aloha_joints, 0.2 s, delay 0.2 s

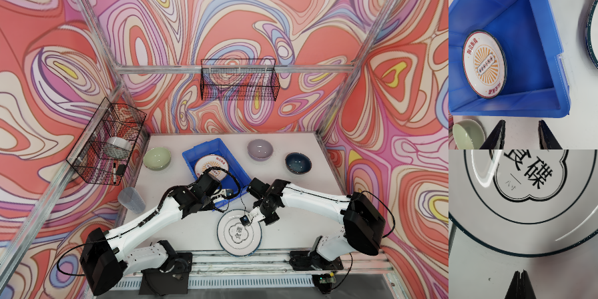R joints 50 88 56 -56 -7 -64, 150 -92 73, -8 11 -99, 91 41 -2, 0. L joints -46 66 50 -44 -17 44, 232 133 154, 54 -15 -83, -84 -13 -52, 33. Camera -128 66 890, 64 0 -77, -1 -100 -1
[-0.801, 1.145, 0.866, -0.760, -0.298, 0.769, 0.37, 0.874, 1.534, 0.977, -0.984, -0.122, -1.122, 0.00]

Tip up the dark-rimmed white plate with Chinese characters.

[-0.965, 0.902, 0.649, -0.717, -0.209, 0.986, 0.37, 0.882, 1.557, 1.007, -0.973, -0.103, -1.136, 0.00]
